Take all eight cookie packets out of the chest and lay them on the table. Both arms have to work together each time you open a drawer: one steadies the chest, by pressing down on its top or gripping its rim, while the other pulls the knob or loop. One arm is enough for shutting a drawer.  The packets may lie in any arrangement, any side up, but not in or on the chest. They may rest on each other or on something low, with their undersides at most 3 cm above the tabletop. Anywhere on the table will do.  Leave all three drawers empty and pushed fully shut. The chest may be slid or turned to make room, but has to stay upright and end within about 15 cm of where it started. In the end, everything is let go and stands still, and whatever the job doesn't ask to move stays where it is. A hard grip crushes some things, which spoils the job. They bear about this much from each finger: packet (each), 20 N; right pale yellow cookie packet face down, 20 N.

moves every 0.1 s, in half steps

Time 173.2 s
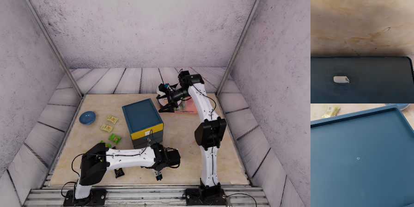C549 R503653380415552493490497599086 L490703331476580555408499461085

hold
hold
hold
hold
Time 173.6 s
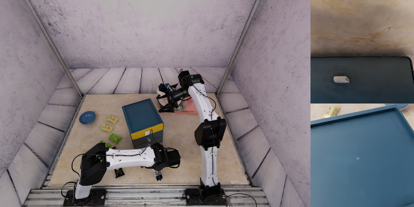C549 R503653380415552493490496599086 L490703331476580555408499461085

done
